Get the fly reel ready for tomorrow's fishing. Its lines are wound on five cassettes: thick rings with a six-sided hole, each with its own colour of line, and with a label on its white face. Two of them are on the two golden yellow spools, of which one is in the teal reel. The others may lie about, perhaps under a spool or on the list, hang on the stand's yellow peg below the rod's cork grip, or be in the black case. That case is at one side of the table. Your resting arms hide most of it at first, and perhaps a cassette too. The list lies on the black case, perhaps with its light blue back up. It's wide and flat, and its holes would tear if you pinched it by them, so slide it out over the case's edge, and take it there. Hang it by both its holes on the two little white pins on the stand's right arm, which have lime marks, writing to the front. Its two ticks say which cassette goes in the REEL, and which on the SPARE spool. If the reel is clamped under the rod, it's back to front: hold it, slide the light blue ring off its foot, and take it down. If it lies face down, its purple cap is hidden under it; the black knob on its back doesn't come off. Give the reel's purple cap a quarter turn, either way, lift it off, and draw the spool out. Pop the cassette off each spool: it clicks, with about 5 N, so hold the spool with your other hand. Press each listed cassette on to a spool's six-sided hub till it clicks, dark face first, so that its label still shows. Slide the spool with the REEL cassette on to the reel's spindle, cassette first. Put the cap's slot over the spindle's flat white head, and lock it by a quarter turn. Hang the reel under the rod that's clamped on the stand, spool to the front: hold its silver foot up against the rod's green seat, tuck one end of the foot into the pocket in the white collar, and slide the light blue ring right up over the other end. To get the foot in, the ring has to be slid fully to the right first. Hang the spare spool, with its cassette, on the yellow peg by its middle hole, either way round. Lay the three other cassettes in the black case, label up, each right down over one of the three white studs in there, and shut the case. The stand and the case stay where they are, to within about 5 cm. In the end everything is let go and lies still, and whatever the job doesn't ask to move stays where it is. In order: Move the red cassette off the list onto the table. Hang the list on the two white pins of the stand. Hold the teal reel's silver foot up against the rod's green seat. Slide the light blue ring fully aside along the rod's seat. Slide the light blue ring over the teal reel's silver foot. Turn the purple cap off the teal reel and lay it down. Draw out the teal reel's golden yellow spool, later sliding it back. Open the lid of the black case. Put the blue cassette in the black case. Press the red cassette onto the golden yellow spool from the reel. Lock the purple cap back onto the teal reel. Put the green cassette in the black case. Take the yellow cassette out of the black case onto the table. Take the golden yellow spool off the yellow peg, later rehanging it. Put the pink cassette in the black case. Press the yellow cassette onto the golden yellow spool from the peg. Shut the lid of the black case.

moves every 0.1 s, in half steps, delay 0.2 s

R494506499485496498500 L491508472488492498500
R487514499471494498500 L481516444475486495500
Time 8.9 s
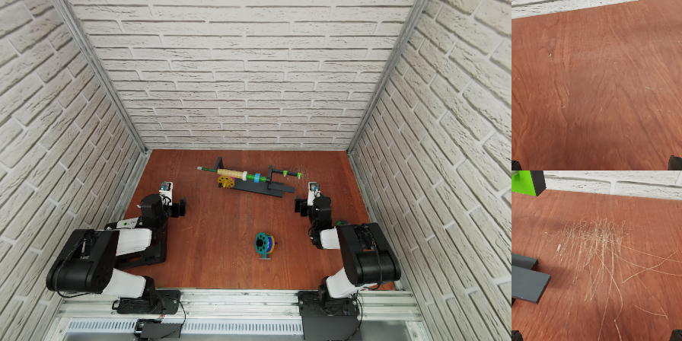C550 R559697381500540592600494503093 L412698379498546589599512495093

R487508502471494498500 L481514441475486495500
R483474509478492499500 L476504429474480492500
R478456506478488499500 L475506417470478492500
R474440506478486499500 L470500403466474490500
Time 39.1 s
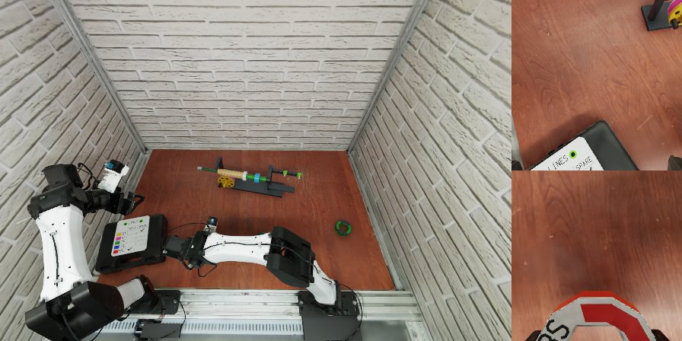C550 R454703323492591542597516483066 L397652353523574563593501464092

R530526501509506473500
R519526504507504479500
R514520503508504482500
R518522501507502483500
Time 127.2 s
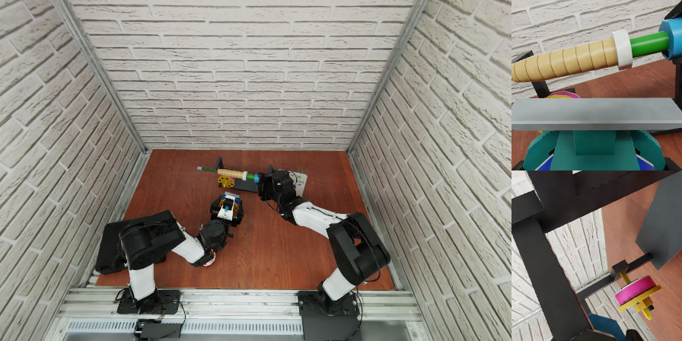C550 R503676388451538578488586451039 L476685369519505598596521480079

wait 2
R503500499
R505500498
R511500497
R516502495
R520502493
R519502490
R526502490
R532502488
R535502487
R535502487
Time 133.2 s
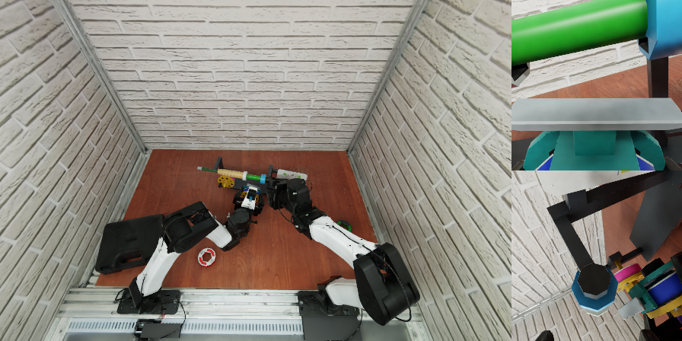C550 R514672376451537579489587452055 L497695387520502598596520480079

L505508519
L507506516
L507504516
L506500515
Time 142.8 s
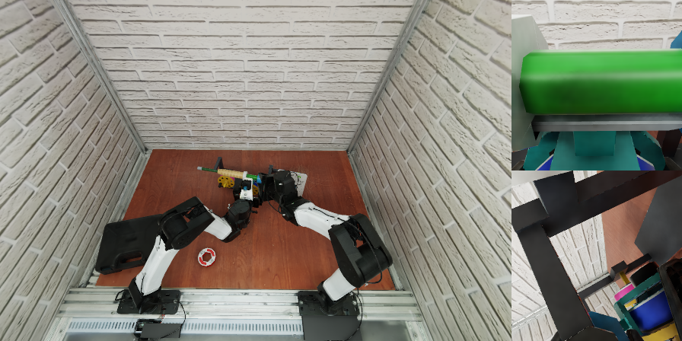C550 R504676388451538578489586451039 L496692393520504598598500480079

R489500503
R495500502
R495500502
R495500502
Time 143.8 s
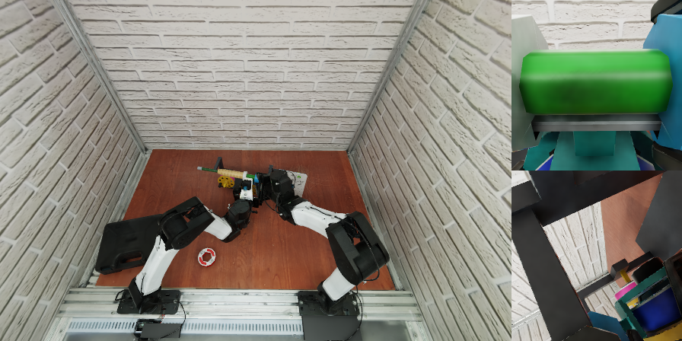C550 R502676388451538578488586451039 L496692393520504598598500480079

R499500502500500500518
R500500500500500500511
R498496499
R498496499
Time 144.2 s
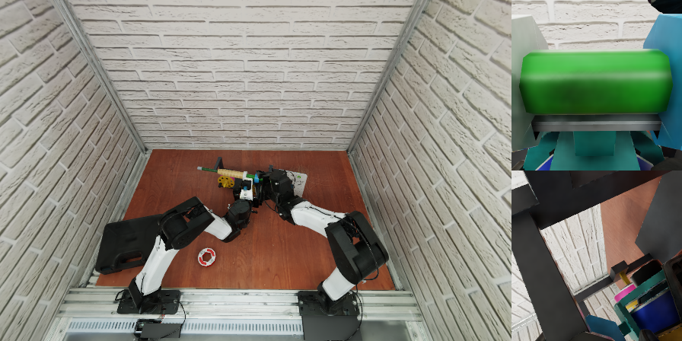C550 R502677389452539579488586451055 L496692393520504598598500480079

R498496499
hold
R499498497
R505496487
R510494478497498501500
R520488461
R530482446
R543482437498496499500
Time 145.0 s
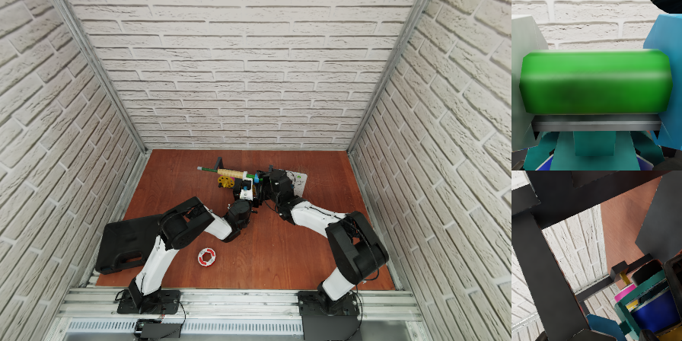C550 R503676388452538579488586451055 L496692393520504598598500480079

R547488441
R540500454497496498500
R542510466495498497500
R540518474494498494500
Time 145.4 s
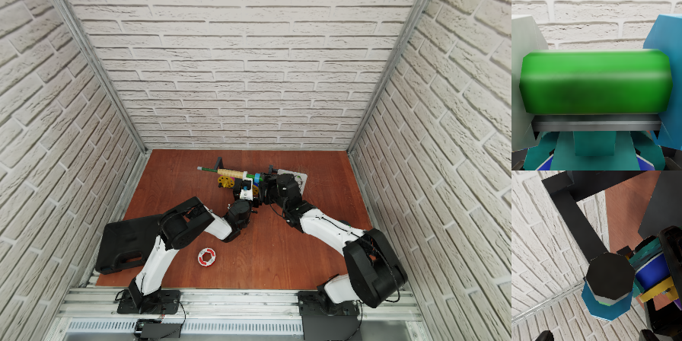C550 R507669380450536579487587452055 L496692393520504598598500480079

R539518476496498495500
R535514478497498496500
R531514478
R527512481
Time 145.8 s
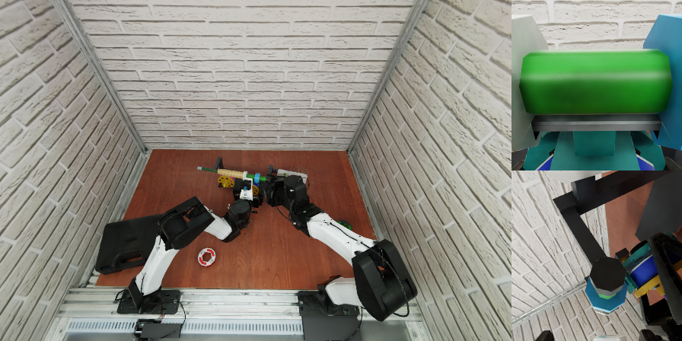C550 R512669378451537579487586451055 L496692393520504598598500480079

R525512480
R524512482
R524514482
R518516485
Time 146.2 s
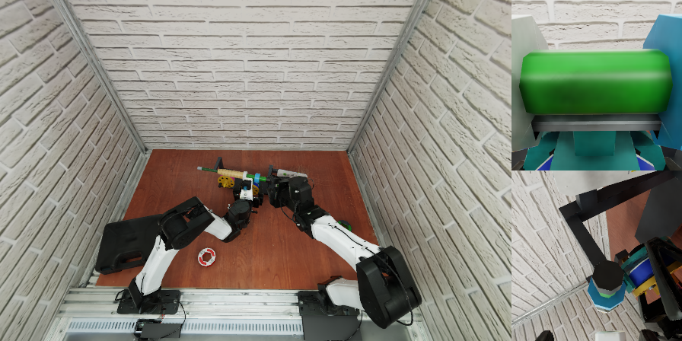C550 R515669377451537579486586451055 L496692393520504598598500480079

R513516485
R510516487
R510516487
R510516487
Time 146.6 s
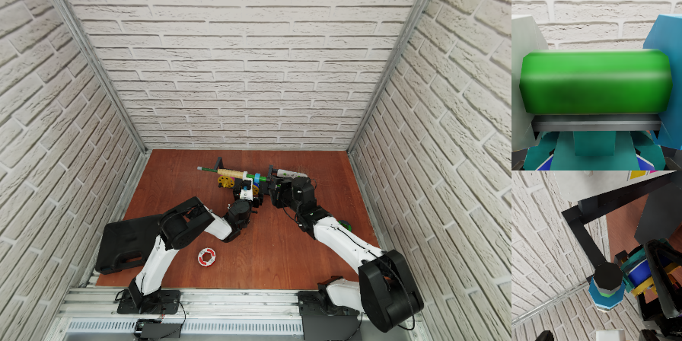C550 R516669376450537579487586451055 L496692393520504598598500480079

R511516488
R508512491
R505504496
hold
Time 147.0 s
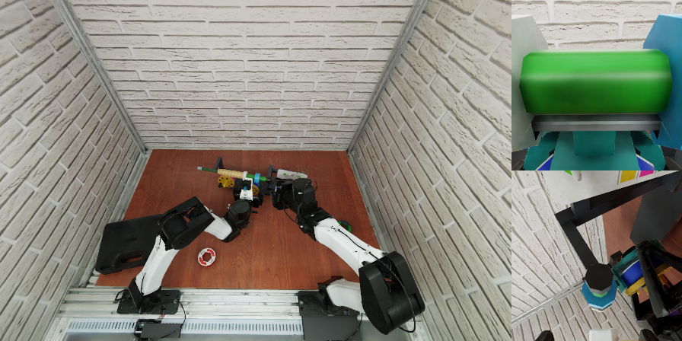C550 R517670375451538578488586450055 L496692393520504598598500480079

hold
hold
hold
L500500500500500500515
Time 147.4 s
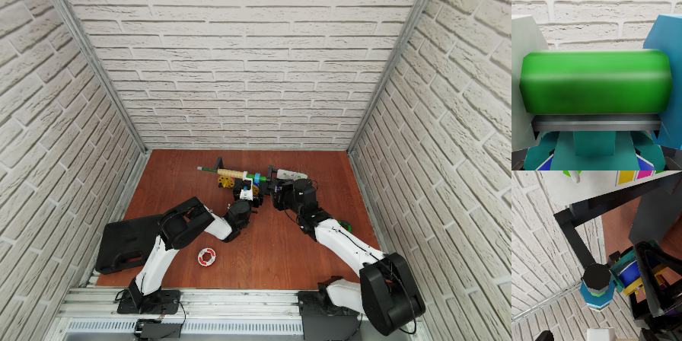C550 R517670374450538578488586451055 L496692393520504598598500480079

L500500500500500500515
L499504502499500502511
L504530500490504510500
L506532501489506512500
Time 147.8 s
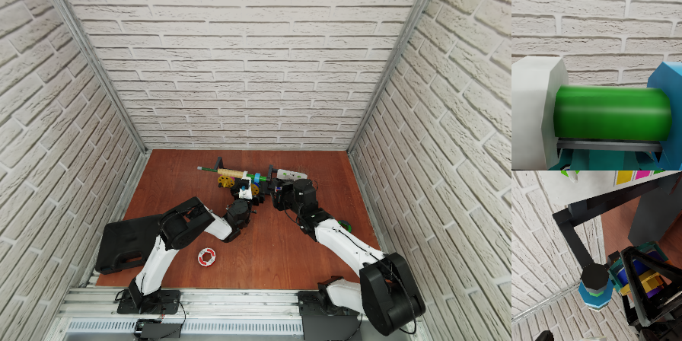C550 R518670374450538578488586450055 L495688393517498598598495482092

L506530501489506512500
L506528501490504510500
L503526502492504509500
L497522489492502509500
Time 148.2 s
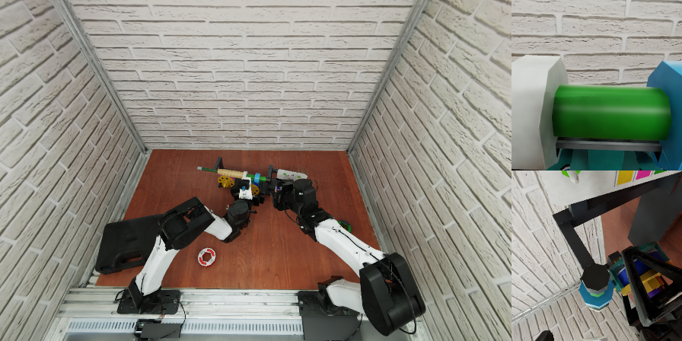C550 R518670374450538578488586450055 L496689393519498598598496481092

L492518477493500508500
L484518454493498505500
L482514435494496503500
L481514420492496491500
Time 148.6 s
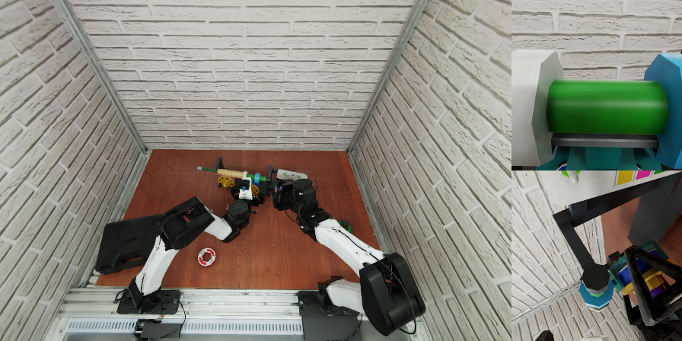C550 R518670374450538578488586450055 L495690392519500598598497481092

L486514412490498481500
L485518425488498468500
L484520443484496459500
L485520462483494453500
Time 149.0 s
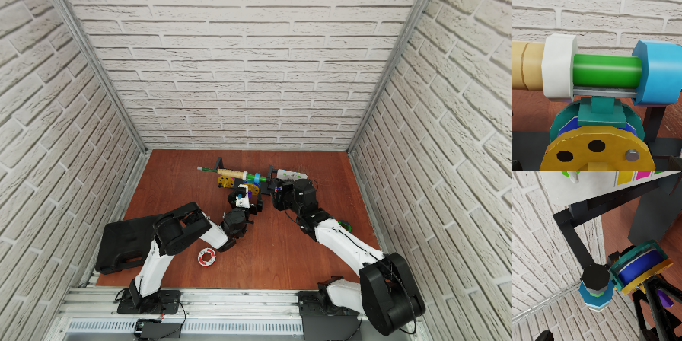C550 R518670374450538578488586450055 L494689381521500598597488479092

L485522469482494451500
L489522471482496451500
L489524471482496451500
L489526471482496451500
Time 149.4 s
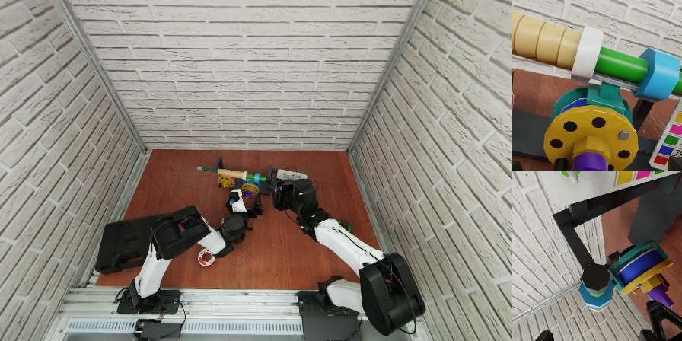C550 R518670374450538578488586450055 L493689377520500598591462481092

L489524471484496452500
L489524471483496453500
L487524470483496453500
L487524470481496452500
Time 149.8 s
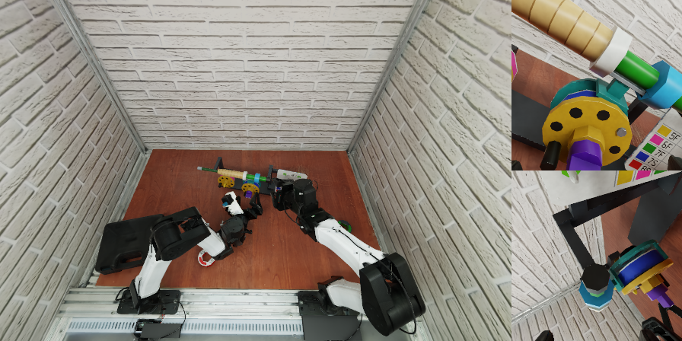C550 R518670374450538578488586450055 L493689375520500598577438484092

L486524472481496452500
L488524473481496452500
L488526473483496453500
L489528471483496453500
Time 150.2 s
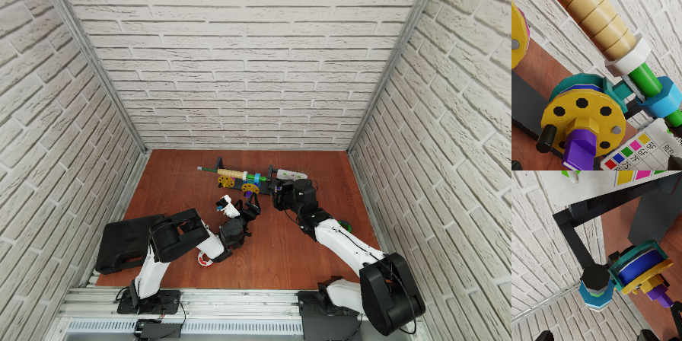C550 R518670374450538578488586450055 L492689373520500598557419489092

L487528470482496455500
L487528470482496455500
L486528472482496455500
L488526473483496453500
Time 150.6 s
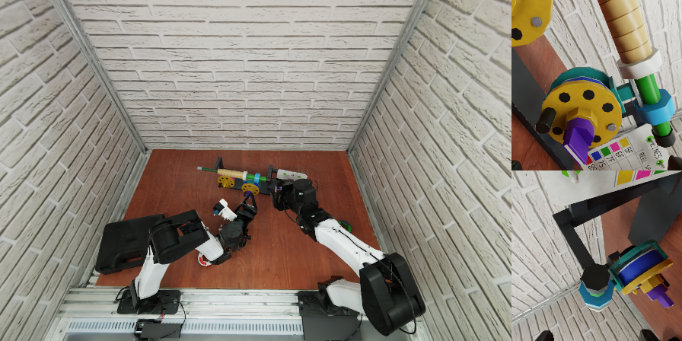C550 R518670374450538578488586450055 L492689371520501598534406494092

L486526472483496453500
L487526470483496461500
L487526470484496468500
L489526475487498481500
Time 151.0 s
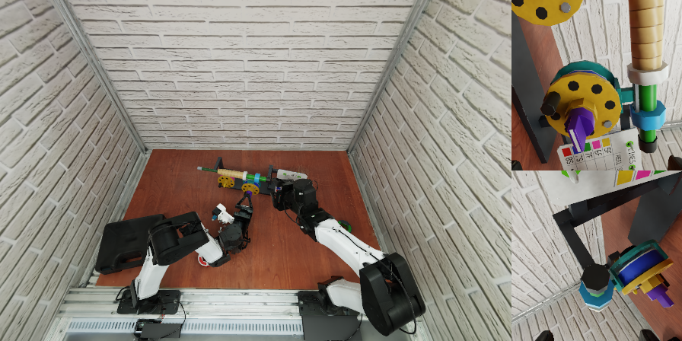C550 R518670374450538578488586450055 L492690368520501598509400499092

L488526480490498494500
L488528484492498502500
L490528485492498507500
L490528485492498509500
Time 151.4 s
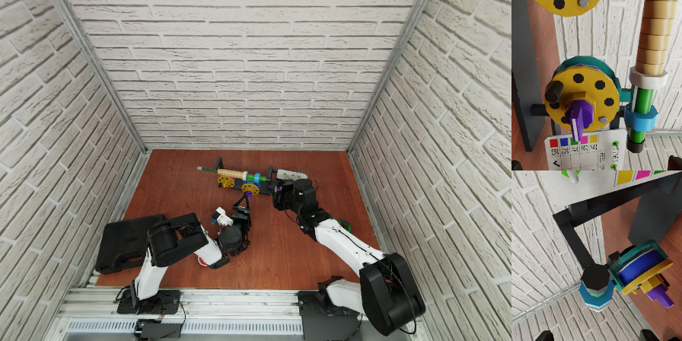C550 R518670374450538578488586450055 L492689367520501598497400502092

L490528485492498509500
L491526488494498510500
L495518493495498509500
L497512498496498507500
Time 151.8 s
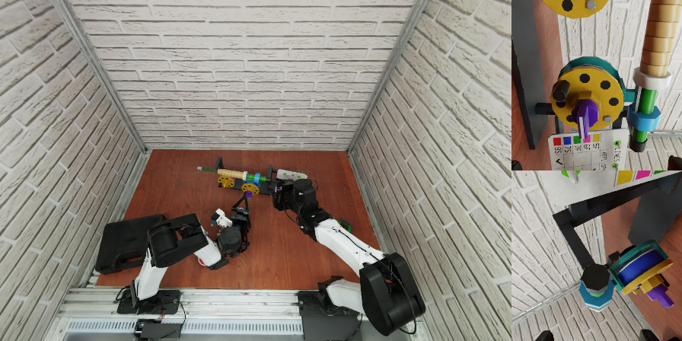C550 R518670374450538578488586450055 L491691366520503598497400504092

L498508499
hold
hold
hold
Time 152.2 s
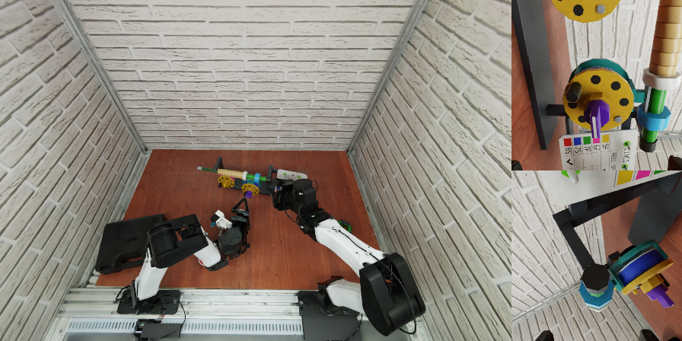C550 R518670374450538578488586450055 L490693365519505598501400505092

hold
hold
L500498500501500498492
L500498500501500498492
L500498500501500498484
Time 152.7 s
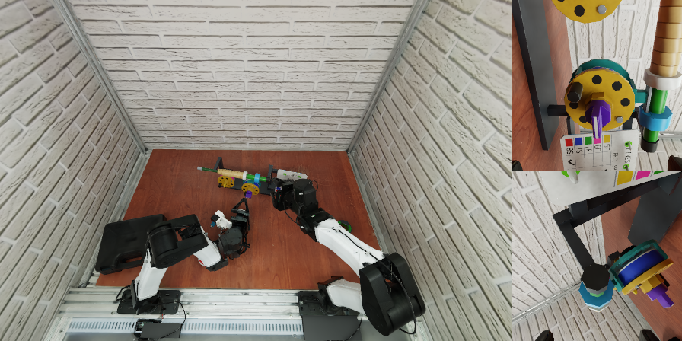C550 R518670374450538578488586450055 L490693365519505598501400505090

L500498500501500498484
L500498500501500498484
L500498500501500498484
L500498500501500498484
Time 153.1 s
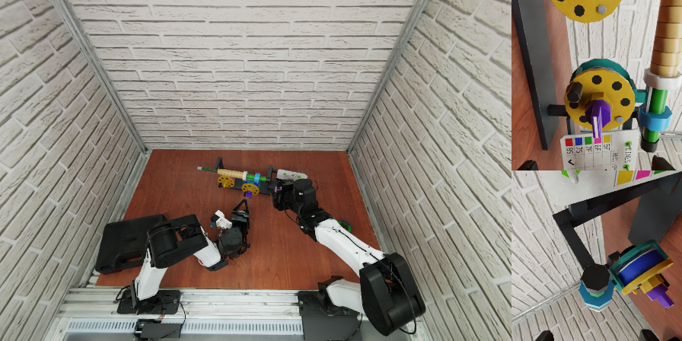C550 R518670374450538578488586450055 L490693365519505598501400505067

L500500500500500500484
L500500500500500500484
L500502500500500500484
L500502500500500500484
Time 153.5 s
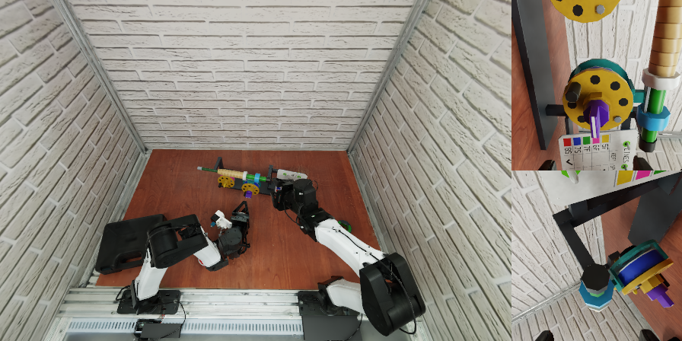C550 R518670374450538578488586450055 L490693365519505598500400505042

L500502500500500500490
hold
hold
hold
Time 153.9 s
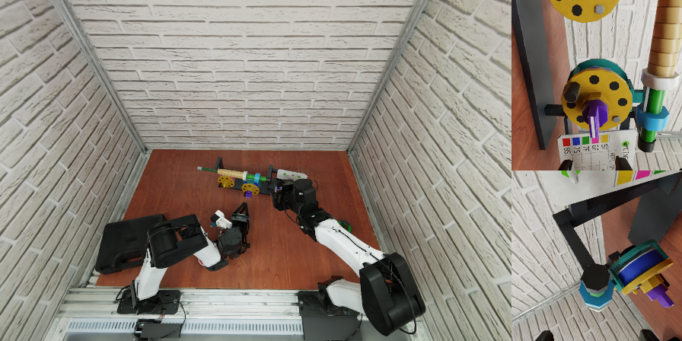C550 R518670374450538578488586450055 L490692365519505598500400505027

hold
L503500499
L503498499501502498500
L508496511504504493500
L510494524507504488500
L513500537507504488500
L516510546506504490500
L513512546505504491500
